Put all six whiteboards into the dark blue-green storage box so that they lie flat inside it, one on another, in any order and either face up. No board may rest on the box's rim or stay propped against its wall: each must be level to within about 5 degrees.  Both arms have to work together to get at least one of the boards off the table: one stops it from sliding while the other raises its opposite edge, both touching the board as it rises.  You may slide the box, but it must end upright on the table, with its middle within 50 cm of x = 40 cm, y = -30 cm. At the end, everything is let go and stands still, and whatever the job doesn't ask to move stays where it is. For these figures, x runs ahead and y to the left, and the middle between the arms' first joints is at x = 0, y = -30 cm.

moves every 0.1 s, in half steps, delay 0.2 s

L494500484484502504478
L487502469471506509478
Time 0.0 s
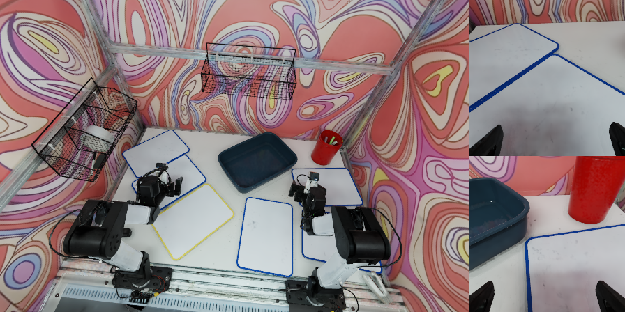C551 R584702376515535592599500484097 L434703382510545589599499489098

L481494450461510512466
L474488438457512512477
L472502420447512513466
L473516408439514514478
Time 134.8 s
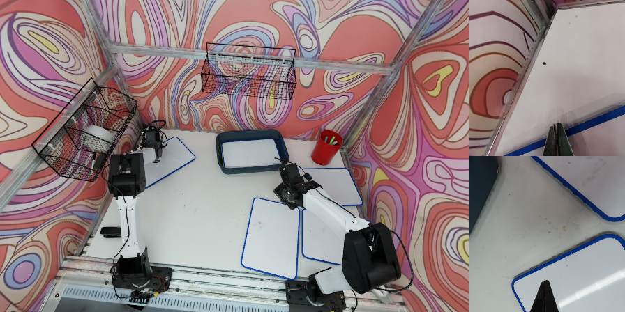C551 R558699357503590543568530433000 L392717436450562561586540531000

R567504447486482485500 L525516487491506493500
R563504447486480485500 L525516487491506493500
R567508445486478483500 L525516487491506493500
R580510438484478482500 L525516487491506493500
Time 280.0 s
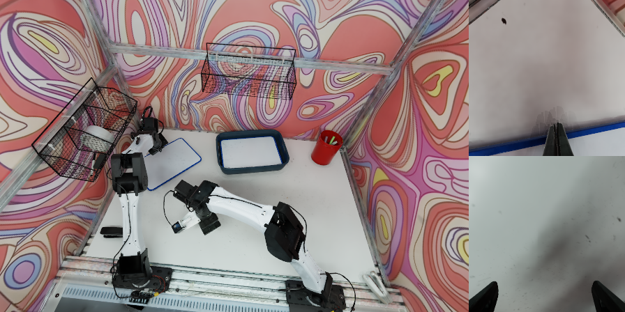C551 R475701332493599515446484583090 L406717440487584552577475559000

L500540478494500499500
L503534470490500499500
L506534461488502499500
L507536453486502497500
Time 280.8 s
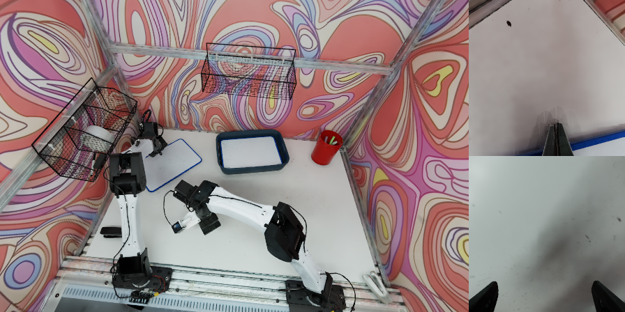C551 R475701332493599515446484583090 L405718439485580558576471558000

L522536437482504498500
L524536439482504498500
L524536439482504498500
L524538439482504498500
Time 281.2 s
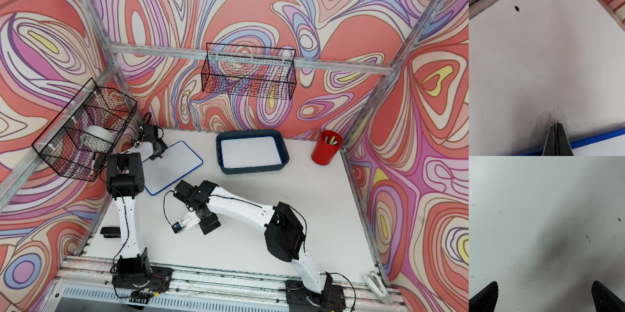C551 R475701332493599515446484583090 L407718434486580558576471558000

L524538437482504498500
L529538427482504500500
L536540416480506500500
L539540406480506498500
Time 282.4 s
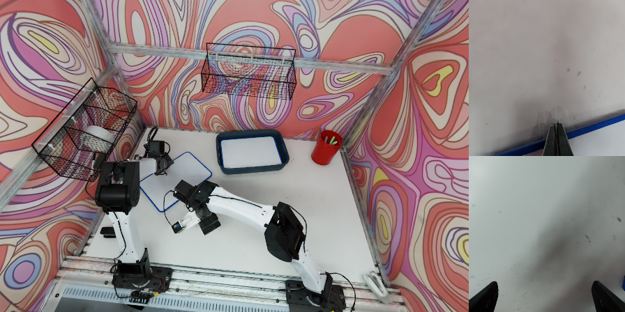C551 R475701332493599515446484583090 L419717411487579560579471555000

L520538442480506498500
L518538444478506498500
L517538448478504498500
L517536448478504498500
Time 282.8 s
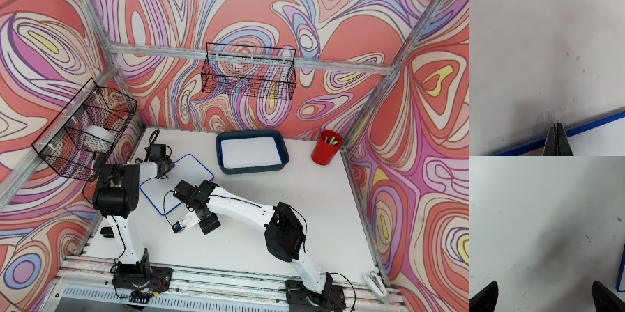C551 R475701332493599515446484583090 L421717407488579560579471554000

L519536446478506498500
L519534446478506498500
L515534450478506498500
L512534457478504498500
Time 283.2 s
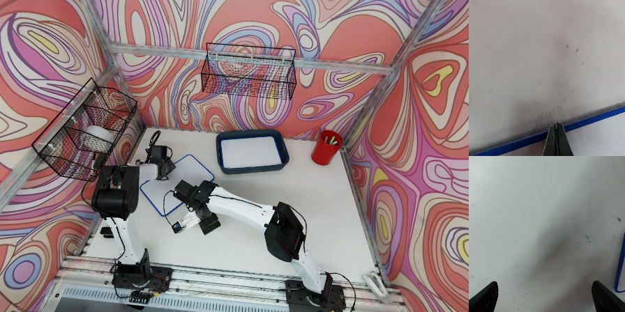C551 R475701332493599515446484583090 L422717405488579560579471553000

L508534461480504500500
L508534461480504500500
L508534461480504500500
L508534461480504500500
L506534463480504500500
L506534463480504500500
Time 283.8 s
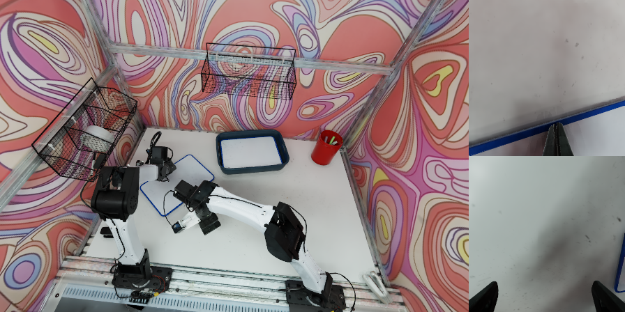C551 R475701332493599515446484583090 L423717404489579560580471553000

L506534463480504498500
L506534463480504498500
L506534463480504498500
L506534463480504498500
L506534465480502498500
L504534465480502498500
L505534467482502500500
L505532467482502500500
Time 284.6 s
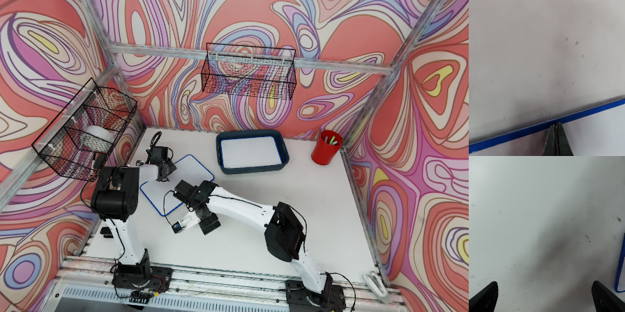C551 R475701332493599515446484583090 L423717404489580560580472553000

L505532467482502500500
L505532469482502500500
L503532470482502500500
L503532470482502500500
L503532470484502500500
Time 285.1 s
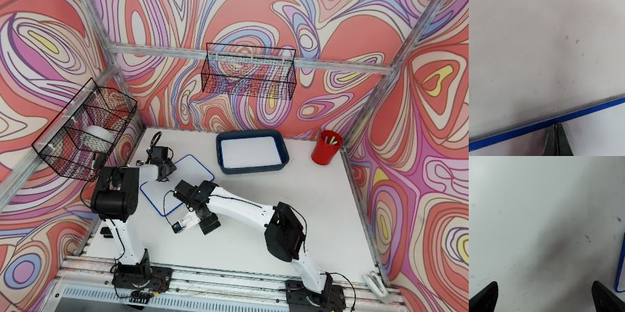C551 R475701332493599515446484583090 L424717403489580559580472553000

L503532470484502500500
L503532470484502500500
L503532470482502500500
L503532470484502500500
L503532472484502500500
L500500500500500500500
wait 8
L500502500
L499502506496500498500
L497502512490500499500
L496502522484498498500
L491500533479496496500
L488500541479496494500
L484498544477494492500
L483496546477494492500
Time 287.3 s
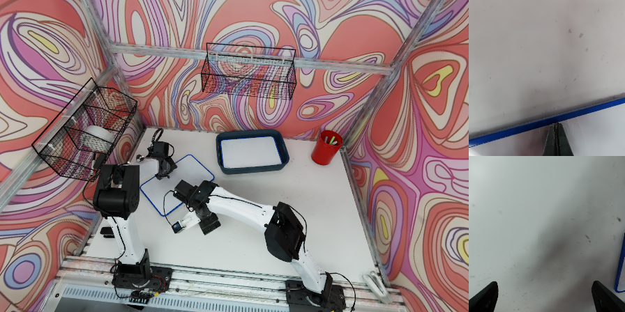C551 R475701332493599515446484583090 L424717404490587547580479556000

L476492545477490492500
L470486541477488492500
L466480538477486492500
L463474534479486494500
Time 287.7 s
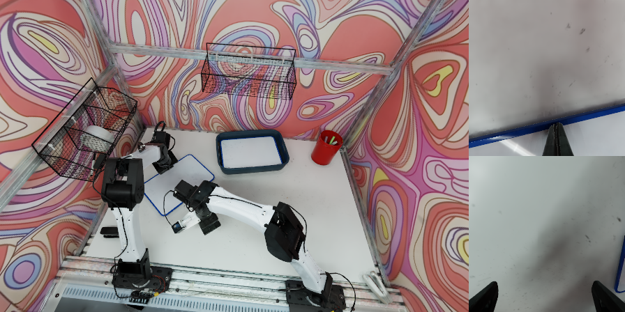C551 R475701332493599515446484583090 L425717406494595531579485559000

L461468530483486496500
L458460526486486497500
L458454524490486499500
L463448528496486500500
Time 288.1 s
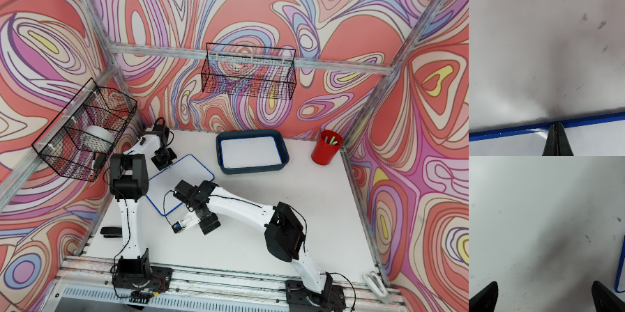C551 R475701332493599515446484583090 L424718406499599511577494564000

L467448530502488502500
L469452535508490501500
L468460541514490503500
L467466550521492504500
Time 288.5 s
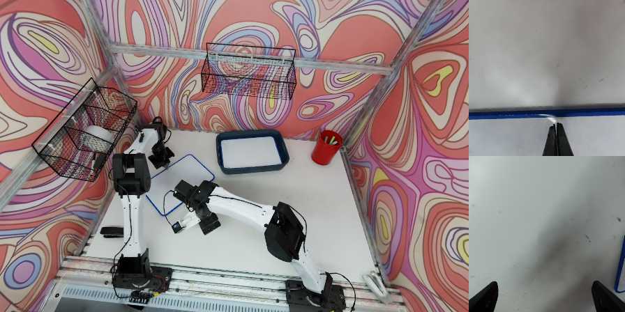C551 R475701332493599515446484583090 L423715401502600493575503567000

L468470558525492508500
L470470565529494507500
L471470569533494509500
L471470571533494509500
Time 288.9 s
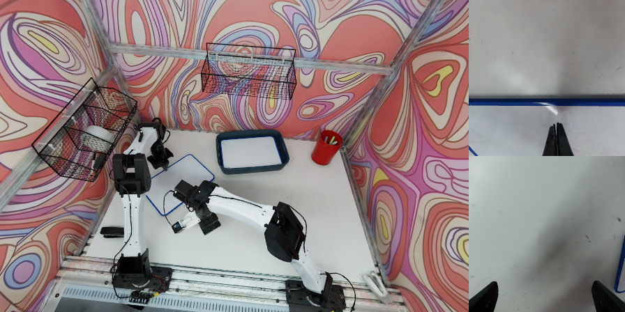C551 R475701332493599515446484583090 L422714399504599488574506567000

L473474567531494509500
L476476559529496507500
L484488540521498506500
L492496525512500503500
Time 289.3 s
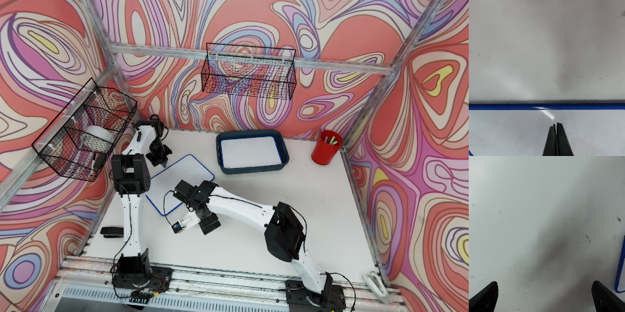C551 R475701332493599515446484583090 L420711403502600495572502569000

L497496514508500501500
L500496504
L502496500
L502496496
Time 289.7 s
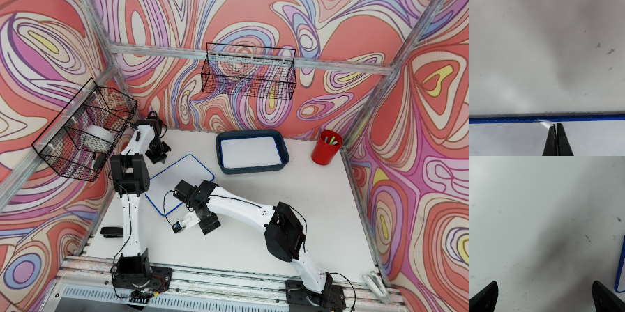C551 R475701332493599515446484583090 L419711408501600502572498570000

L502490498
L502490498
L502490498
L502490498
L502490498
L502492500
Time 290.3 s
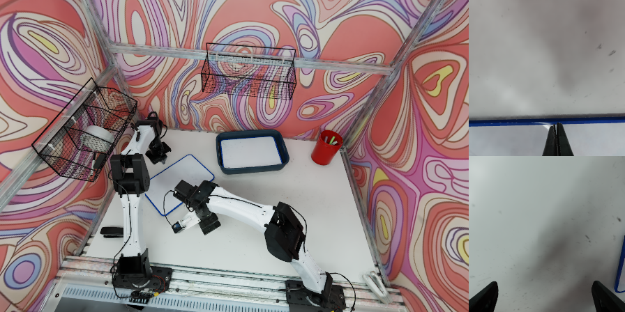C551 R475701332493599515446484583090 L419712408501600502572498570000

L502496498
hold
hold
hold
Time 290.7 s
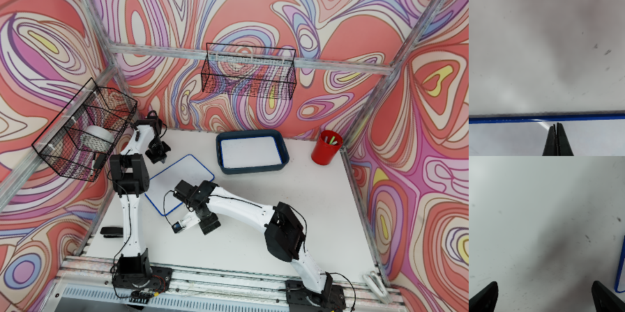C551 R475701332493599515446484583090 L419711408500600503572498570000

L502516498
L500530498
L500538502
L501540508
L499532514
L499530514
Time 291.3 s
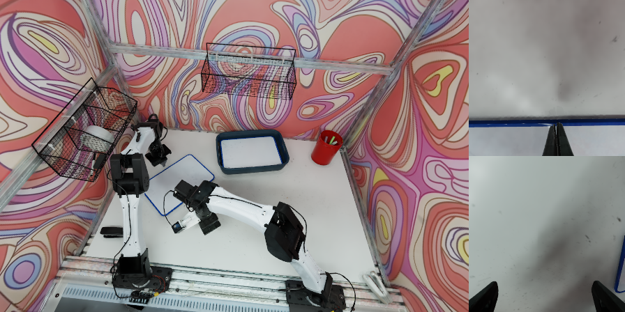C551 R475701332493599515446484583090 L419715406501600500572500570000

L499524514
L499526512
L501524510
L501522510
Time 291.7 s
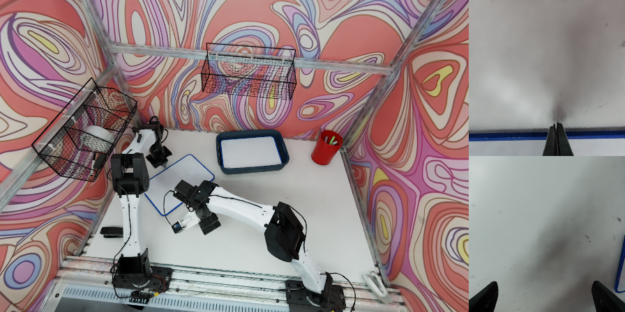C551 R475701332493599515446484582090 L419718406501600501572499570000

L505518506
L508516499
L512516495
L513512493500502500500
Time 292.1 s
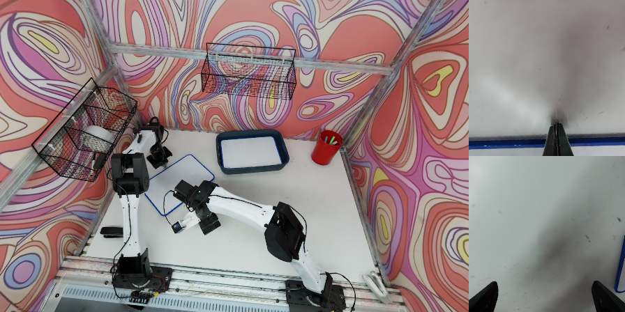C551 R475701332493599515446484582090 L419719407501600502572498570000

L515512488
L519512486
L522512484498504500500
L526512481
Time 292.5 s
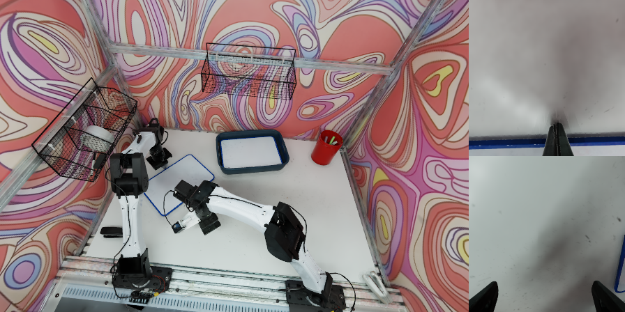C551 R475701332493599515446484582090 L419719405501600503571498570000

L530512479498506500500
L532512475498506500500
L534512474498506500500
L534512474498506500500
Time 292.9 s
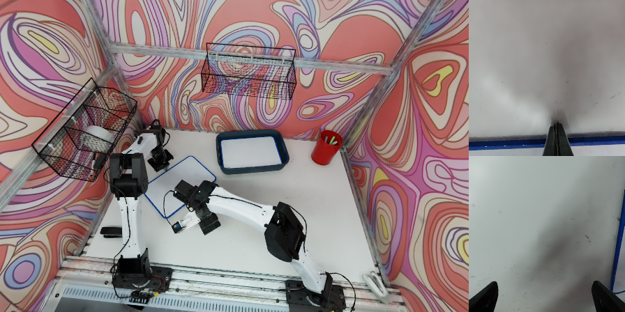C551 R475701332493599515446484582090 L421719402500600503572498569000

L541512468498506498500
L548512459498508498500
L553512450498508498500
L557512450498510498500
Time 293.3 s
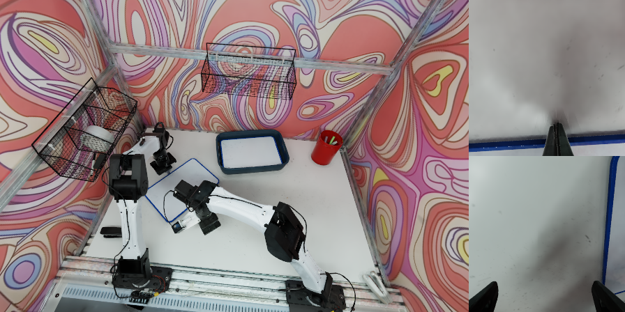C551 R475701332493599515446484582090 L425719397500600503574498567000

L555512452500508498500
L556510454500508498500
L552510456500508498500
L546510463500508498500
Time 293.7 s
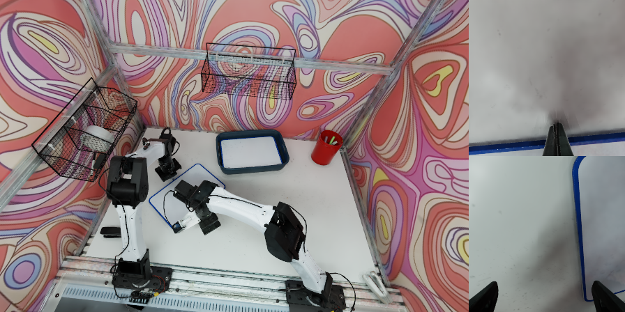C551 R475701332493599515446484582090 L433719389500600502577499564000

L539512468500506498500
L532510475500506498500
L528510479
L526510483
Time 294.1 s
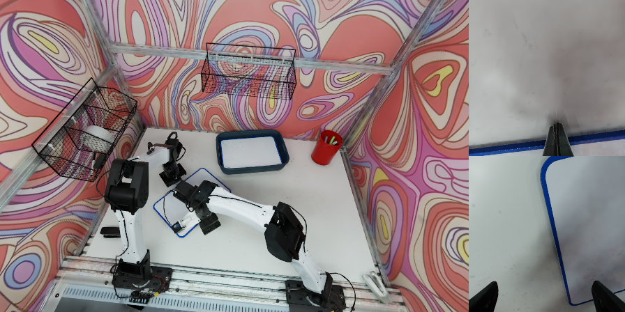C551 R475701332493599515446484582090 L439719382500600502579499561000

L525510485
L521510488500504498500
L521510486
L520508484
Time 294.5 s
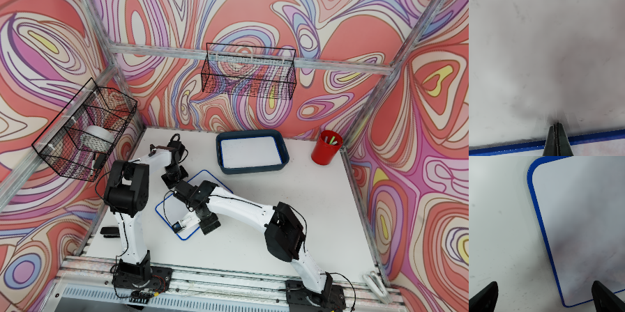C551 R475701332493599515446484582090 L441719380500600503580499560000

L521508486
L517508490
L514510495
L512510497
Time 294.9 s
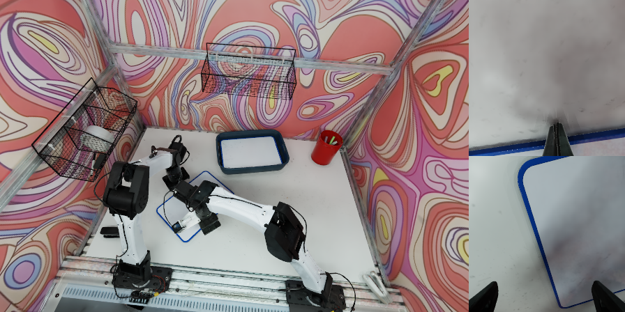C551 R475701332493599515446484582090 L443719378500600503581499559000

L510508497
L510508497
L512508497
L510508497
L510508497
L506508497
L504508498
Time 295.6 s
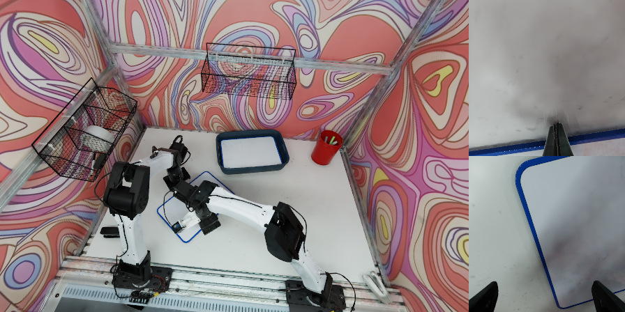C551 R475701332493599515446484582090 L443719378499600503581498559000

L504508496
L504508496
L502508496
L501508494
L501508494
L501508494
L501508494
L501508494
R507496527500488500500 L501502494496518500500
R514492555500474500500 L501498494496534500500
R515510571498462500500 L502490496496548500500
R520540576498458498500 L500482498496556500500
R515574545495466494500 L498474498496558500500
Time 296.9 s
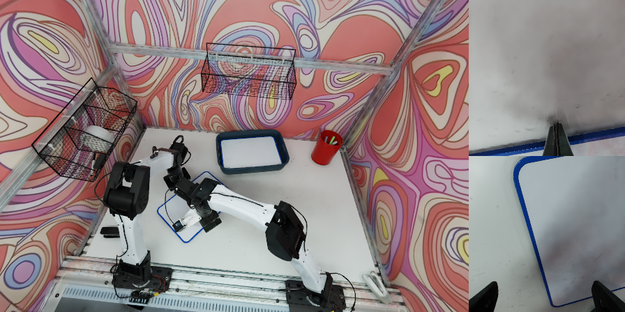C551 R476699336490598515441482579090 L444719378499600504585499553000

R503588514495474494500 L496466500496560502500
R496584496496482496500 L491458509500560502500
R491574495496488498500 L489454513502560502500
R488554497496492500500 L487452515502560502500
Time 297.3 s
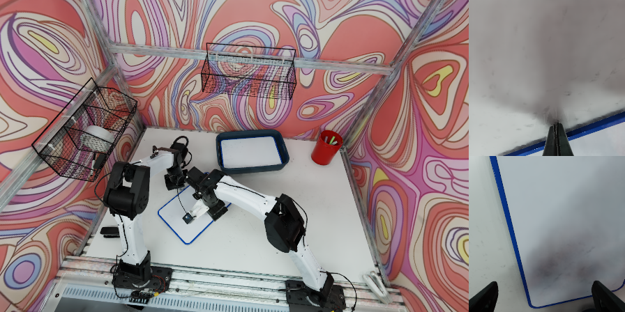C551 R480705345490599514432483571090 L445718376501600500596499529000

R490542497 L486450516504560504500
R493532495 L484450518504560504500
R497530492 L484450516504560504500
R499530492 L482448516506560503500
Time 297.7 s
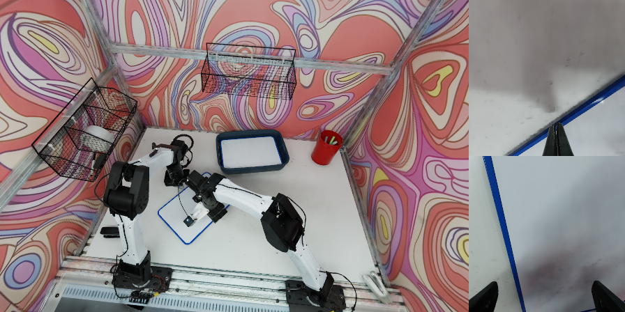C551 R479709345489598514430483569090 L445715376501600498600499502000

R501530490496498496500 L482448518506560503500
R501528490 L480448516506560503500
R501520492 L478444518508560501500
R498508496 L476454519508558501500
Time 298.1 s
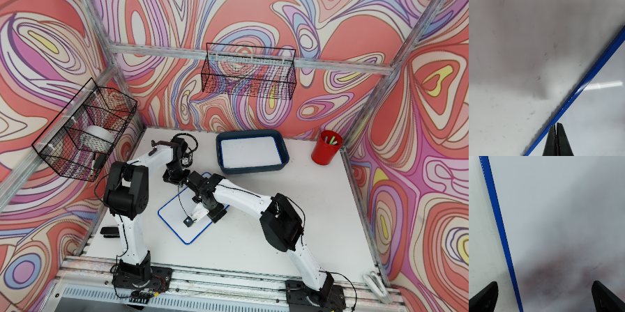C551 R479712345490599512429484569090 L445711375501600496596498470000

L474464519506558503500
L476472519508558503500
L478480520508558503500
L478494520508542503500
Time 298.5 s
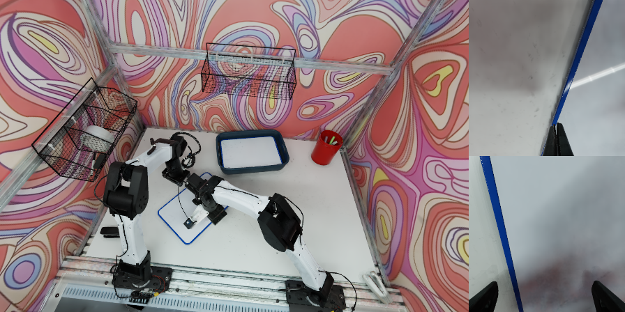C551 R478714344490599512429485568090 L445709375501600496585497448000

L478506520508526503500
L480514520508514503500
L478516516506506503500
L480514518506504503500
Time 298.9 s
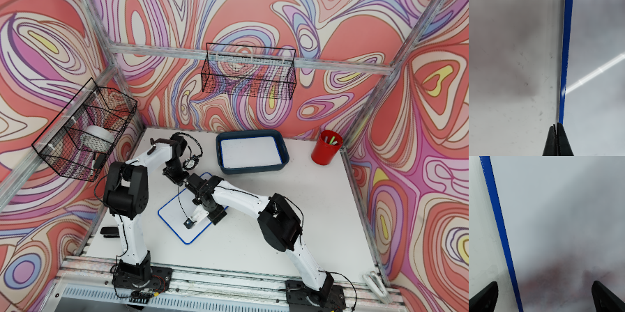C551 R478714344490599512429485568090 L445710376501600497574497432000

L480514520506502503500
L480516518504500504500
L478518518
L478516516
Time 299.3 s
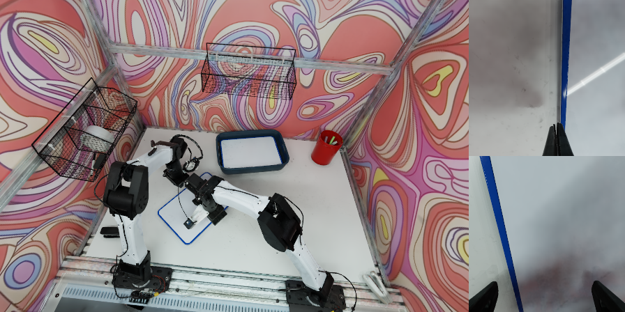C551 R478714344490599512429485568090 L445713376501600498572498431000

L478510516
L478504516
L480502516
L479500514
